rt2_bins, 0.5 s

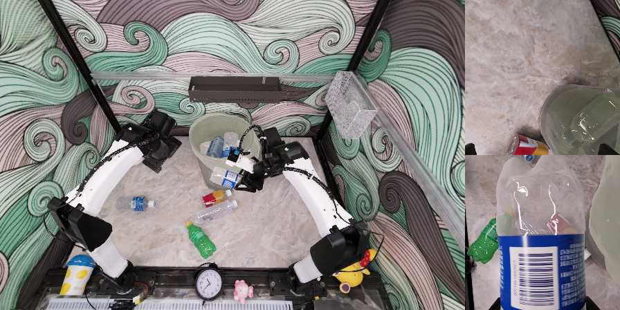R 271 -93 265, 8 66 -75, 97 -23 -10, 55. L 378 180 270, 48 6 -87, 73 -57 36, 93. Camera -127 -71 879, 64 0 -76, 1 -100 0

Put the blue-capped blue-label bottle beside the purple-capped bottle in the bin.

0 134 137 151 137 143 104 127 106 162 85 137 160 173 2
